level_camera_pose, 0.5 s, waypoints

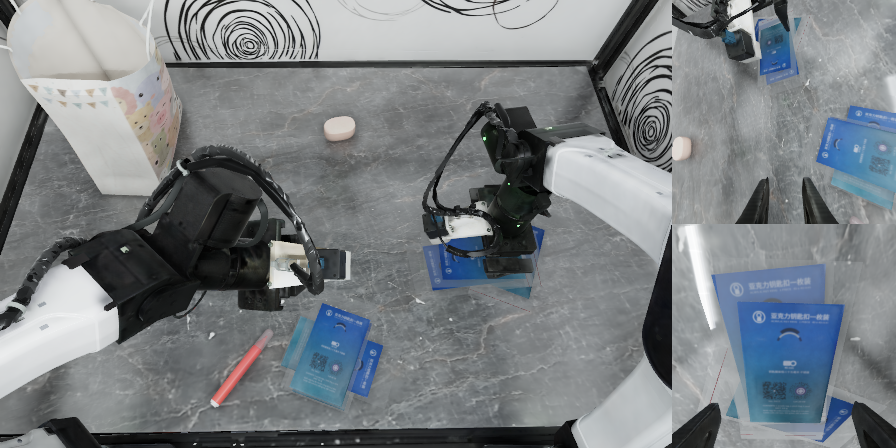R 248 663 316, 0 100 -1, -3 1 100, 91. L -24 552 231, 67 69 27, 0 37 -93, 24. Camera 721, 1 88 47, 100 -1 0
R562666329500600499497501600091 L494638308567569527500537407024

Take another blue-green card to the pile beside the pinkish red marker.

R563667329501600498498502600092 L495638307569568525496537407024
